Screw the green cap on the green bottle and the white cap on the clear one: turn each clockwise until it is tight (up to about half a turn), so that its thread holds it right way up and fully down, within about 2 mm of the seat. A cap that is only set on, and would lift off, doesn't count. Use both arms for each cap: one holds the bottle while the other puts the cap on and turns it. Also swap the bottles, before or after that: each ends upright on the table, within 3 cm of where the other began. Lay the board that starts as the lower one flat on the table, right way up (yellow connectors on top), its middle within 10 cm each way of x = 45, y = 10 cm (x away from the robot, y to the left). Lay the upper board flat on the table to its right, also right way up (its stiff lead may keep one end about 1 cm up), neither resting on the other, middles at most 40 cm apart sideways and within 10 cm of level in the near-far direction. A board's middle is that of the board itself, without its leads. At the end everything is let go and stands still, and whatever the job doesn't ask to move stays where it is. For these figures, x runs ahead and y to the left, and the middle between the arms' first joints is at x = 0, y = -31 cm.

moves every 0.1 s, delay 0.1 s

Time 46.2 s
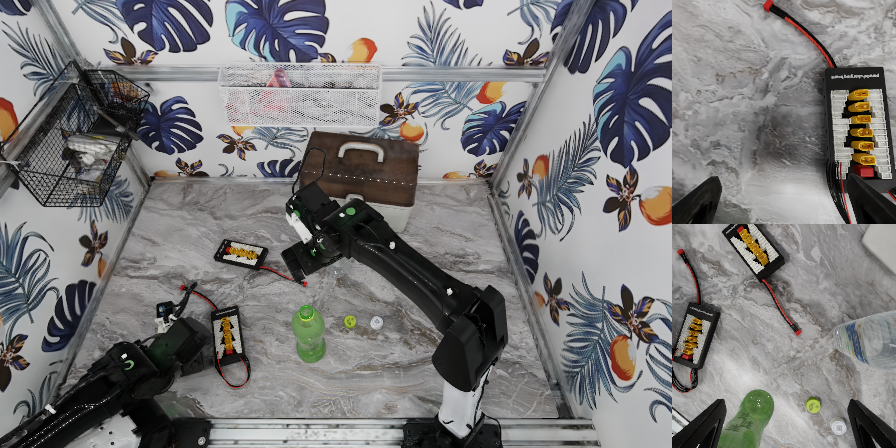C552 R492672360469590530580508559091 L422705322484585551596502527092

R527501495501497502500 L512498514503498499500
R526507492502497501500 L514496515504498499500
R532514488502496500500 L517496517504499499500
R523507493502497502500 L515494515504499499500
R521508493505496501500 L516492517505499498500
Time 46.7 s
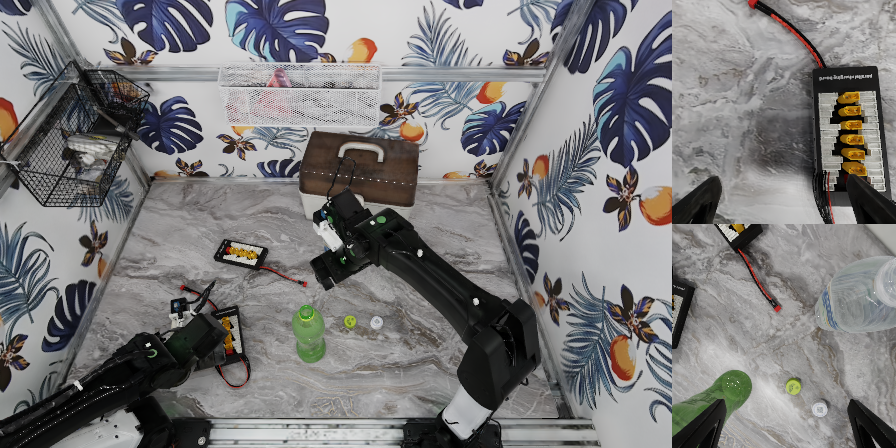C552 R506678358471591528580507559091 L425707325482585549596505527092

R518513490506495500500 L517491518505499498500
R523521484506494498500 L519492520504499498500
R518513490506495499500 L516493516504499498500
R517513491506494500500 L516493516504499498500
R517515490507493500500 L516493515504499498500
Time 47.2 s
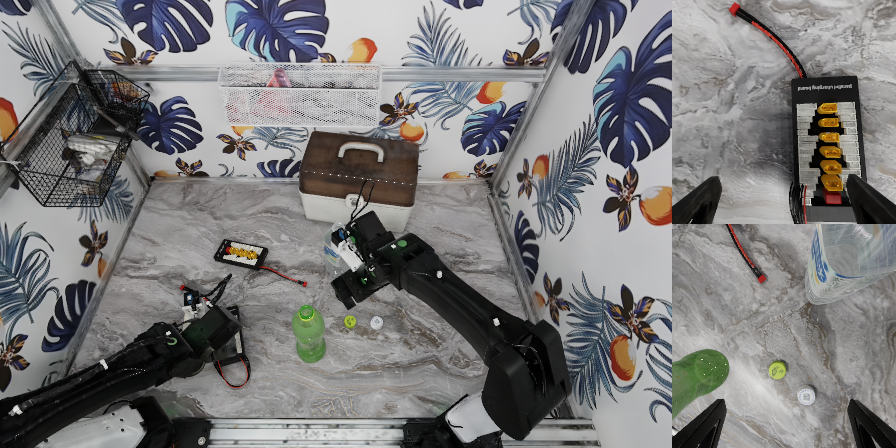C552 R515686353472591530578503563091 L430708330481585550596505527092

R521524484505493498500 L518493517504499499500
R516517487505494498500 L515493515504499499500
R514516489504493500500 L513494514504499499500
R514515489503493501500 L511494513504499499500
R516517486502493501500 L511494512503499499500
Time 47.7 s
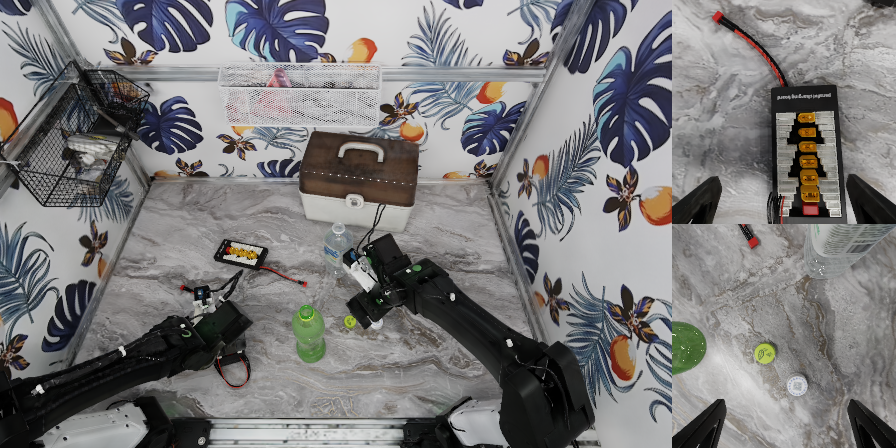C552 R524696347474591531573498568091 L435708333481584550596505527092

R511514486501492502500 L511493511503499499500
R504508490501493503500 L509493509503499499500
R502505492500494503500 L507493507503499499500
R501505492500495503500 L504494506
R503506491499495503500 L504494506
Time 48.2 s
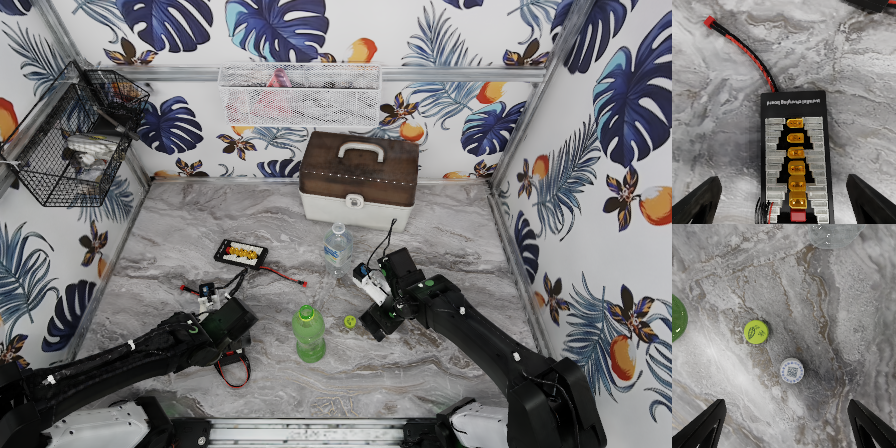C552 R529702344473592530570497572091 L437708335482584551596505527092

R503505490499496503500 L504494506
R502504491499496503500 L503494505
R500504491499496504500 L502495504
R501504491499496504500 L501497502
R501504491499496503500
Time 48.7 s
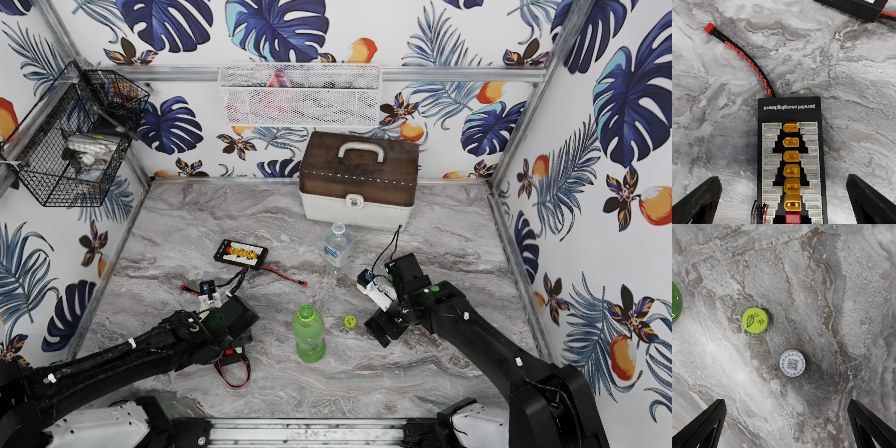C552 R532704342472592528568498574091 L437707336482583552596504528092

R499501493499497503500
R497499494499497503500
R496499495499498503500
R497499495499498503500
R497499495499499503500
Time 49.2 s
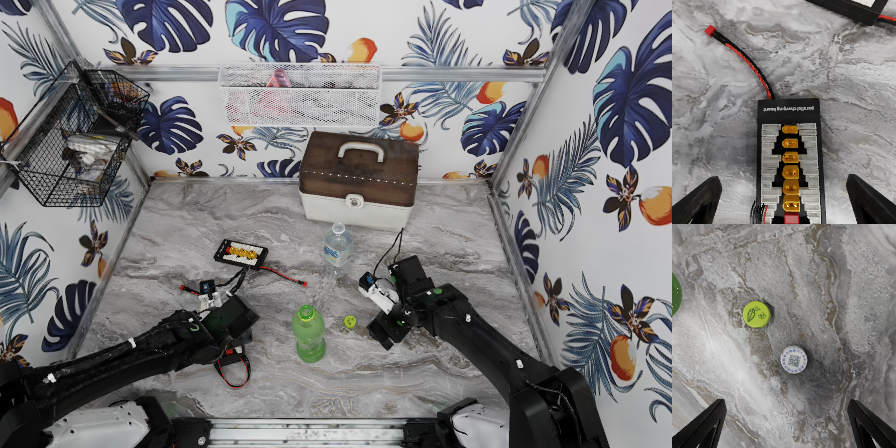C552 R533705341471592528566498575091 L437707336482583553596504528092

R497499495499499503500
R497499496
R498500497
R499500498
hold
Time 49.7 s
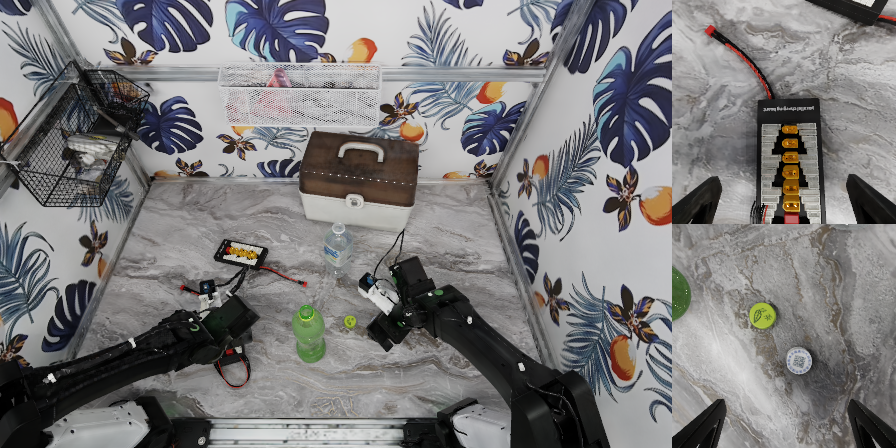C552 R532705340468591527566500575091 L438707336482583553596504528092

hold
hold
L501507502
L501513504500500499500
L502520505
L501524504501500498500
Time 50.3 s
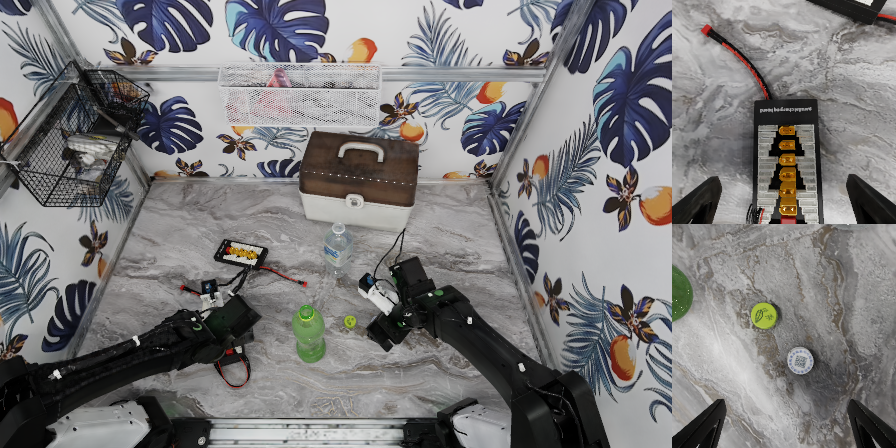C552 R532705340468591527566501576091 L438708337482583553596503528092

L499523502
L499520503
L499517503
L498516502
L497516500
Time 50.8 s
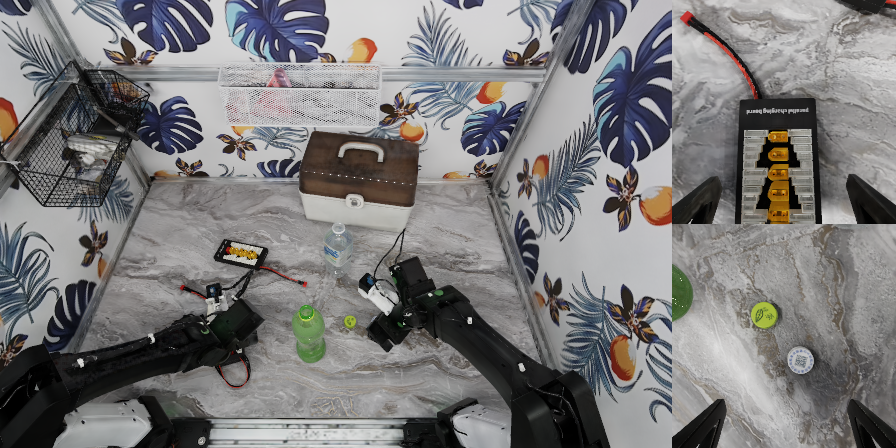C552 R532705340468591527566501576091 L439714339483582554596502528092

L497513499
L497513498
L496514498
L495516497
L495513497
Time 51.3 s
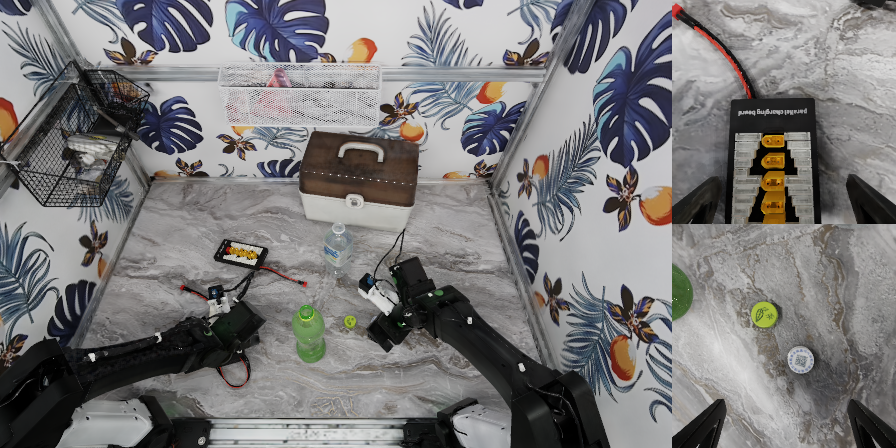C552 R532705340468591527566501576091 L440717339483582555596501528092

L495510497
L496507497
L495507496
L494508496
L494508496
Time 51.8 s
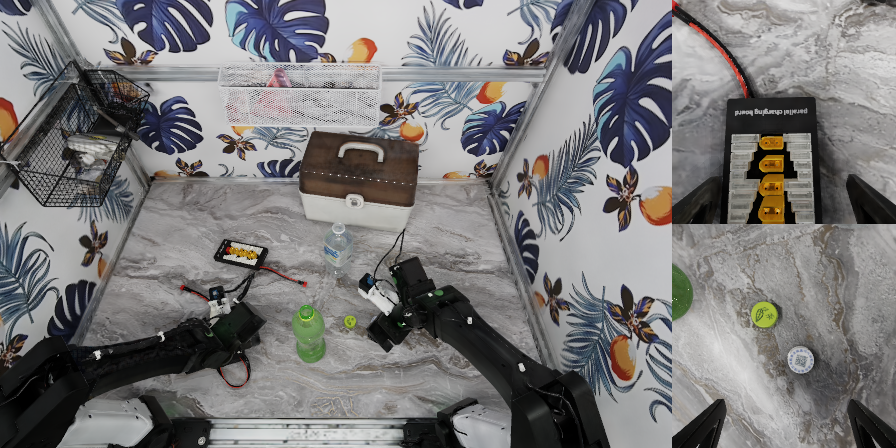C552 R532705340468591527566501576091 L440718340483582555596501528092

L496507496
L499504497
L501502499
hold
hold
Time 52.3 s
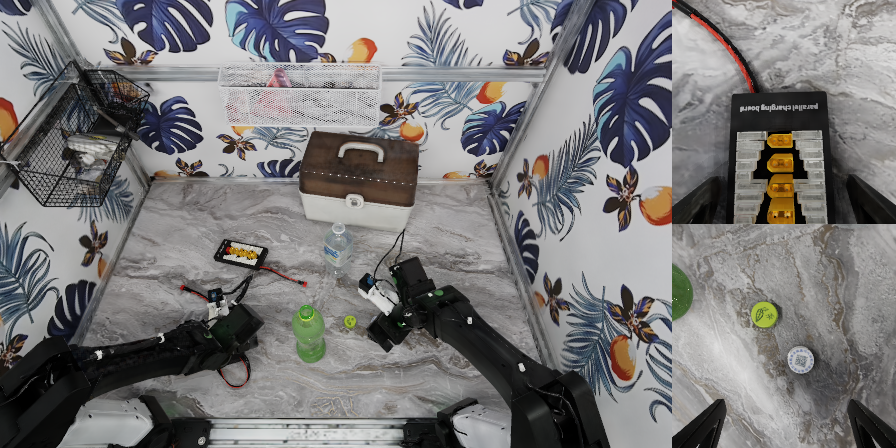C552 R532705340468591527566501576091 L438720339483582554596502527092

hold
hold
hold
L499500500500500500460
L499500500500500500460
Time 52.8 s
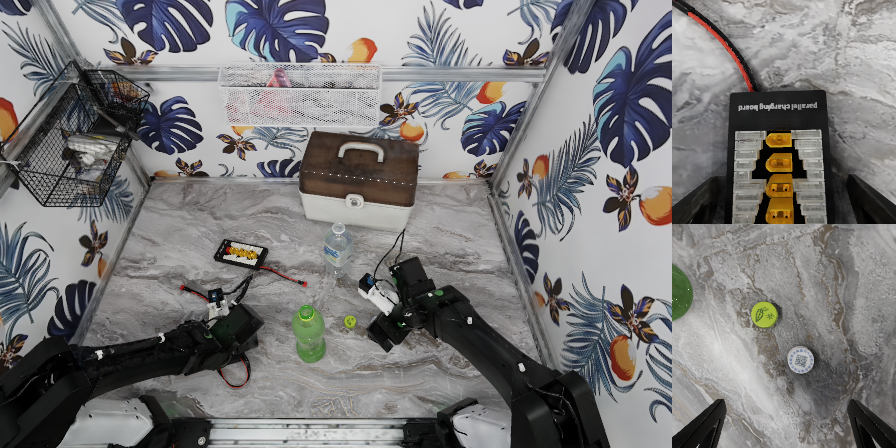C552 R532705340468591527566501576091 L438720339483583554596502527083

L500500500500500499460
L500500500500500499460
L500500500500500499460
L500500499500500500460
L500496499
